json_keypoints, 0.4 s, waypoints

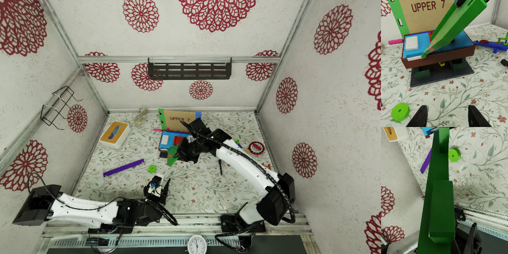R 225 -4 249, 5 69 -72, -36 -66 -66, 8. L 154 58 164, 92 -33 -22, -36 -93 -8, 42. Camera -130 -64 879, 64 0 -77, -1 -100 0
{"right": {"points": [218.4, -87.5, 334.8, 229.8, 5.1, 258.0, 219.8, -13.3, 239.5]}, "left": {"points": [43.5, 97.9, 190.5, 142.4, 29.1, 161.3, 164.6, 86.7, 166.4]}}

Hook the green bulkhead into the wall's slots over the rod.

{"right": {"points": [215.5, -90.4, 316.5, 216.4, -7.3, 229.5, 207.7, -21.3, 218.2]}, "left": {"points": [55.1, 88.3, 195.5, 150.0, 16.9, 160.4, 176.6, 66.1, 186.1]}}
